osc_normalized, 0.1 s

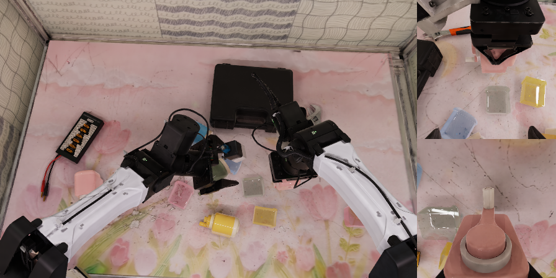R 300 -163 109, 3 0 -100, 17 -99 1, 55. L 295 -20 152, 13 -80 -59, -99 -16 0, 77. Camera 77 22 911, 35 1 -94, 5 -100 0

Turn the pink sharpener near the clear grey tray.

[0.015, -0.001, -0.001, -0.003, -0.001, 0.110, 0.71, 0.000, 0.000, 0.000, 0.000, 0.000, 0.000, -0.63]
